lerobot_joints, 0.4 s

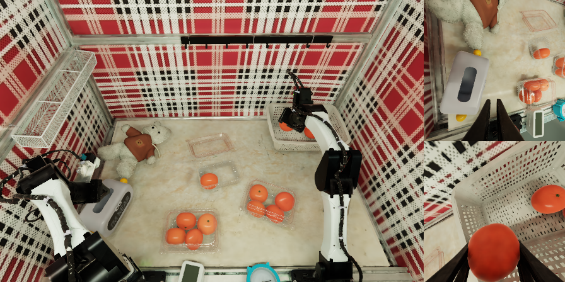R joints 1 137 129 -47 3 30, 604 -296 137, 58 -3 -82, -40 -88 -25, 64. L joints 43 74 71 -77 30 40, 230 402 210, 44 -27 -86, -6 -96 27, 12. Camera -120 55 890, 64 0 -77, -1 -100 0
{"right_j1.pos": 1.2, "right_j2.pos": 136.9, "right_j3.pos": 129.2, "right_j4.pos": -46.9, "right_j5.pos": 2.5, "right_j6.pos": 29.5, "right_grip.pos": 68, "left_j1.pos": 42.8, "left_j2.pos": 74.2, "left_j3.pos": 71.1, "left_j4.pos": -76.8, "left_j5.pos": 30.1, "left_j6.pos": 39.7, "left_grip.pos": 13}

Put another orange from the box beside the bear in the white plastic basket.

{"right_j1.pos": -2.6, "right_j2.pos": 142.6, "right_j3.pos": 133.0, "right_j4.pos": -36.5, "right_j5.pos": 0.9, "right_j6.pos": 29.0, "right_grip.pos": 43, "left_j1.pos": 42.8, "left_j2.pos": 74.2, "left_j3.pos": 71.1, "left_j4.pos": -76.8, "left_j5.pos": 30.1, "left_j6.pos": 39.7, "left_grip.pos": 12}
